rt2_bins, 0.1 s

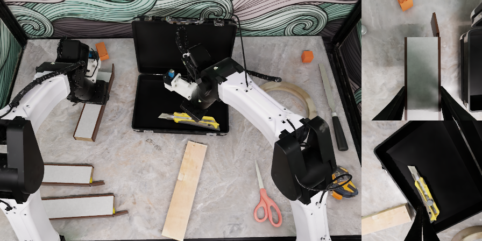R 407 -22 91, 15 27 -95, 83 -55 -3, 0. L 467 264 70, 35 -6 -94, -12 -99 2, 58. Camera -1 7 840, 45 0 -89, 0 -100 0

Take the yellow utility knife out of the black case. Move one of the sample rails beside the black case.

0 129 128 128 128 128 133 142 121 127 135 129 124 118 207
